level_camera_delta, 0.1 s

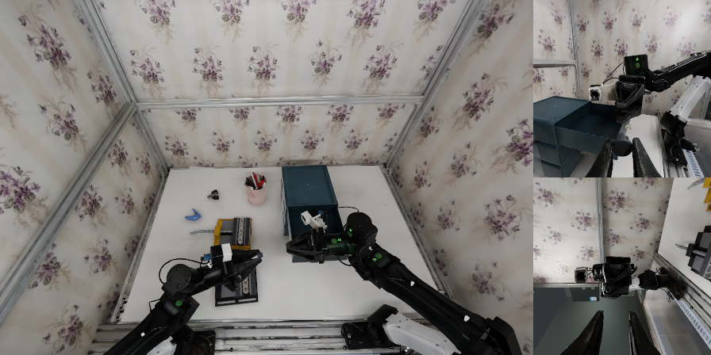R 57 618 292, -100 7 -3, 7 100 4, 24. L -37 609 262, 93 -19 30, 30 -2 -95, 16. Camera 904, -1 75 66, 100 2 0

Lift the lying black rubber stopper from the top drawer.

R514502509526476488501 L484552505473487526485
